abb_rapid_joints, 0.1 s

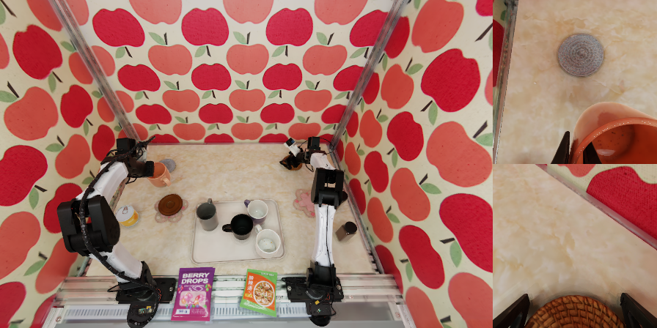R joints -9 152 124 -27 -42 -43, 625 -285 15, 53 59 -61, 75 -66 0, 92. L joints 11 99 80 -39 3 7, 436 376 142, 53 4 -85, 5 -100 -2, 13. Camera -126 -50 868, 64 -1 -77, -1 -100 1
T_ROB_R: MoveAbsJ [-8.7,151.8,124.5,-26.6,-41.7,-42.9], vmax, fine, tool0;
T_ROB_R: g_MoveTo 91.8;
T_ROB_L: MoveAbsJ [10.8,98.8,80.2,-39.1,3.0,7.3], vmax, fine, tool0;
T_ROB_L: g_MoveTo 12.8;

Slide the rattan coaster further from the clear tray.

T_ROB_R: MoveAbsJ [-11.0,151.2,121.2,-29.4,-40.9,-46.4], vmax, fine, tool0;
T_ROB_R: g_MoveTo 91.9;
T_ROB_L: MoveAbsJ [11.6,107.0,90.2,-41.8,2.9,4.5], vmax, fine, tool0;
T_ROB_L: g_MoveTo 0.0;
